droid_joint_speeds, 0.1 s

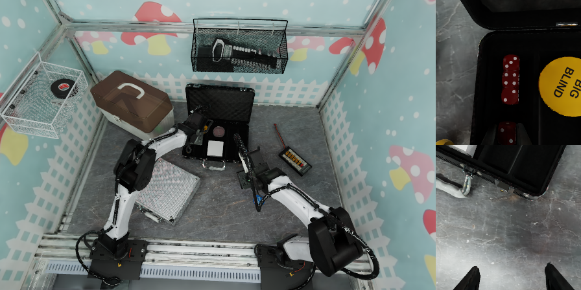R joints 29 78 45 -28 4 4, 289 -170 83, 45 14 -88, 38 -93 5, 59. L joints -31 132 101 -30 -22 -21, 503 86 32, 56 11 -82, -1 -99 -14, 15. Camera -108 -49 945, 53 1 -85, 4 -100 2

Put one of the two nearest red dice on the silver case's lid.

[0.01, 0.10, 0.09, 0.04, 0.00, -0.05, 0.40, -0.05, -0.38, -0.01, -0.03, -0.06, -0.02, 0.89]
